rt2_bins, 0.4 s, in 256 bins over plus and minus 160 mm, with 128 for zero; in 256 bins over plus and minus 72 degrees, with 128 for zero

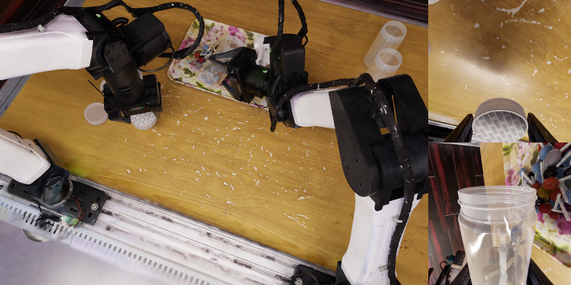R 359 75 93, 24 90 -35, -9 -34 -94, 55. L 197 187 82, 2 -9 -100, 50 -86 8, 56. Camera -97 -81 735, 40 15 -91, 34 -94 0

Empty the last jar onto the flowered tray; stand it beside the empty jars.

0 128 128 131 133 148 120 215 127 131 107 131 129 125 214
